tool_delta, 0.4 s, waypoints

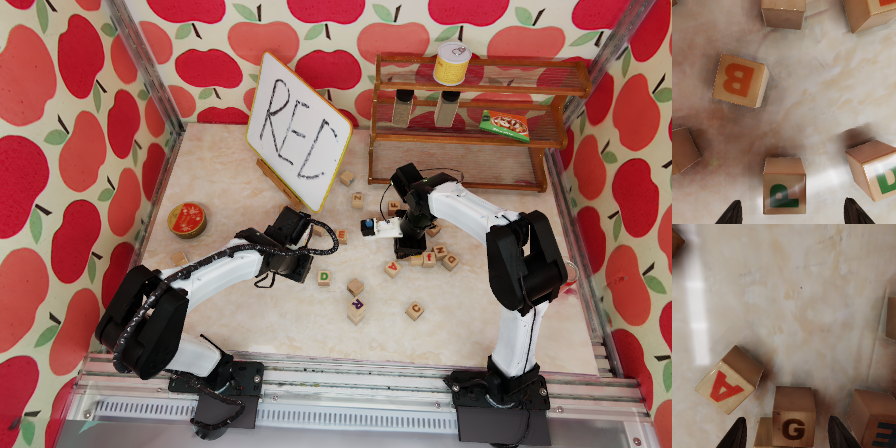R 146 897 460, -19 98 -2, 1 2 100, 48. L -109 893 410, 15 94 31, 92 -2 -39, 55. Camera 955, -1 86 51, 100 1 0

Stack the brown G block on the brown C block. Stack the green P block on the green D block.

R492503496498498501501 L498498504503500499501
